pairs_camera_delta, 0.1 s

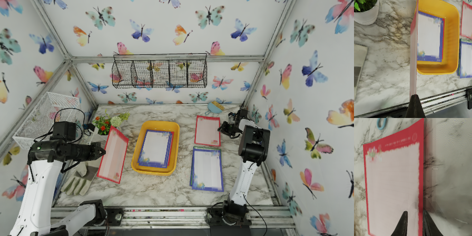R 289 82 1060, -44 17 88, 84 43 33, 23. L -325 150 697, 34 21 92, 94 -17 -30, 1. Camera 901, -1 -63 -77

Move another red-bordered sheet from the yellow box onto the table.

R: position x=+9 y=-2 z=-8 rotation rx=-0.4 ry=+0.3 rz=-0.2 grip=+1 | L: position x=+0 y=+0 z=+0 grip=-1
